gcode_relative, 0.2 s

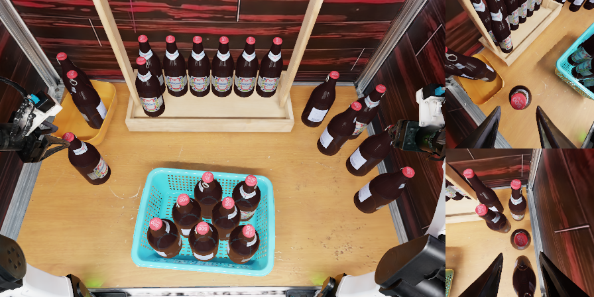R 370 -487 265, 64 -6 -77, -9 -100 0, 57. L 359 358 252, 45 -48 -75, -75 -66 -3, 55. Camera -7 -12 867, 48 -4 -88, -1 -100 3

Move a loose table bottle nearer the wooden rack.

T1 G91 G1 X0.0 Y0.0 Z0.0 A0.0 B0.0 C0.0 S56.6
T2 G91 G1 X-4.4 Y5.1 Z11.8 A-0.4 B0.1 C1.7 S56.1
